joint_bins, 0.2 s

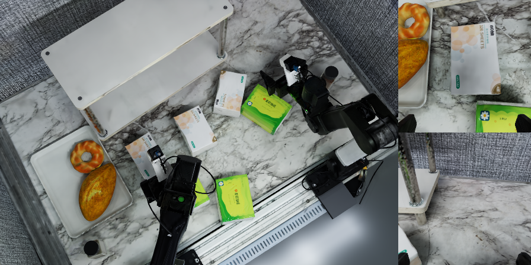R joints -1 88 13 63 -5 -3, 368 -302 127, 98 5 -20, 6 -100 4, 90. L joints -44 68 48 -45 -30 -35, 250 182 153, 62 11 -78, 1 -99 -13, 90. Camera -46 227 1465, 25 -15 -96, -52 -85 0

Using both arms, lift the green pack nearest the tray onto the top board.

128 128 128 128 128 128 255 105 139 139 108 129 103 255
